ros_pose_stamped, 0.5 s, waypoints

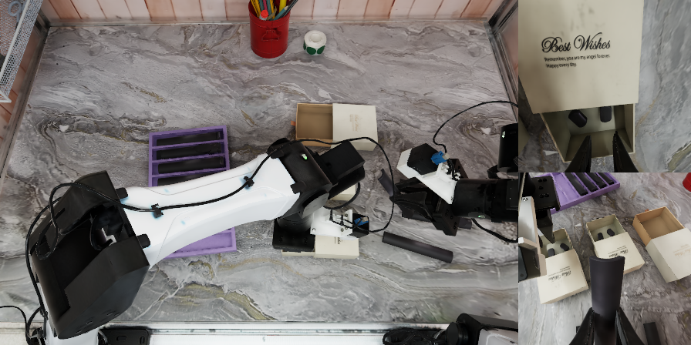R 241 -220 121, 31 68 -67, 91 -42 -1, 20. L 192 -49 47, -6 -8 -99, -99 11 5, 21. Camera 29 8 693, 40 1 -92, 0 -100 -1
right_pose: {position: {x: 0.2410, y: -0.2197, z: 0.1211}, orientation: {x: -0.771, y: -0.490, z: -0.342, w: 0.222}}
right_gripper: {position: 0.0201}
left_pose: {position: {x: 0.1915, y: -0.0492, z: 0.0465}, orientation: {x: 0.665, y: -0.745, z: 0.009, w: 0.051}}
left_gripper: {position: 0.0212}

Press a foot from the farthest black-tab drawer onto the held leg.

right_pose: {position: {x: 0.2410, y: -0.2197, z: 0.1211}, orientation: {x: -0.771, y: -0.490, z: -0.343, w: 0.221}}
right_gripper: {position: 0.0000}
left_pose: {position: {x: 0.1849, y: -0.0551, z: 0.0189}, orientation: {x: 0.661, y: -0.748, z: -0.004, w: 0.062}}
left_gripper: {position: 0.0215}
